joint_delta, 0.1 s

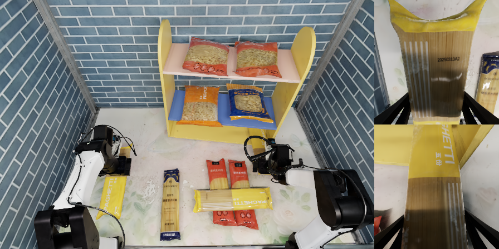R joints 2 95 37 9 2 2, 378 -297 13, 64 -2 -77, -3 -100 0, 91. L joints 6 81 64 -59 2 5, 286 329 127, 24 0 -97, 1 -100 0, 80. Camera -114 59 882, 64 0 -77, -1 -100 -1

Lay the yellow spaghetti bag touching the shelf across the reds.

R502522517518502499501 L500500500500500500489
